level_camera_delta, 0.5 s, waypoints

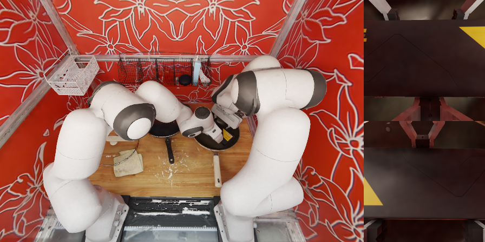R 256 781 599, -28 93 -22, -63 -1 77, 78. L 171 782 526, 27 93 23, 64 1 -77, 0. Camera 876, 0 78 62, 100 0 0

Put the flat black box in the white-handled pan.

R499532502496497501500 L502532502502499496502
